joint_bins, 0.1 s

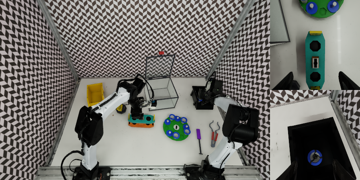R joints -14 105 68 -8 -2 0, 477 -420 110, 68 -16 -72, -23 -97 0, 59. L joints -35 109 97 -66 18 57, 305 29 154, -4 -36 -93, -100 6 2, 80. Camera -117 62 886, 63 1 -77, 0 -100 -1

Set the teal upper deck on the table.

128 128 128 128 128 128 161 128 128 122 134 128 128 214
